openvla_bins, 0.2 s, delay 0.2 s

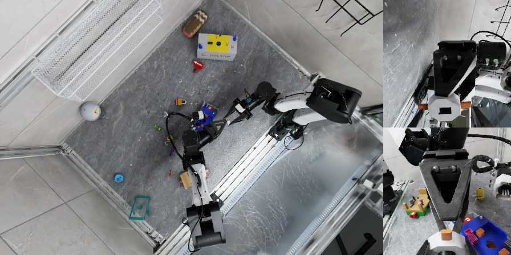R 164 -32 799, -79 62 3, -59 -77 22, 33. L 133 -15 790, 79 -57 25, 9 -29 -95, 46. Camera 928, 0 -7 -100

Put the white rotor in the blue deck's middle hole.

128 128 128 128 128 128 70 128 128 128 128 128 128 123
